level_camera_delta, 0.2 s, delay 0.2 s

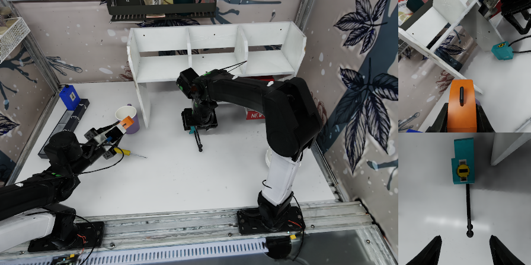R -10 596 530, -12 97 22, 98 8 20, 61. L -261 540 483, 48 12 87, 59 69 -42, 28. Camera 712, 0 76 65, 100 1 0

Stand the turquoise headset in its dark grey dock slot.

R491514525520497499499 L456497520484489481472
